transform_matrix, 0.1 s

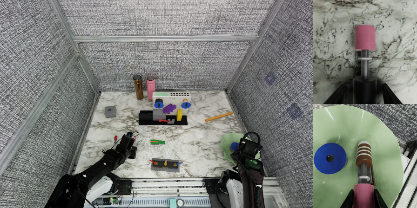R 121 -422 86, 29 -51 -81, -84 -54 3, 27. L 209 233 16, 49 -7 -87, -15 -99 -1, 55. Camera -118 64 887, 63 0 -78, -1 -100 -1
right matrix: 0.452 -0.843 0.291 0.121 -0.676 -0.537 -0.505 -0.422 0.582 0.032 -0.813 0.086; gripper: 0.027
left matrix: 0.857 -0.154 0.492 0.209 -0.136 -0.988 -0.072 0.233 0.498 -0.005 -0.867 0.016; gripper: 0.055

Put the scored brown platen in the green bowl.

right matrix: 0.452 -0.829 0.330 0.130 -0.673 -0.559 -0.484 -0.421 0.585 -0.004 -0.811 0.087; gripper: 0.043
left gripper: 0.056
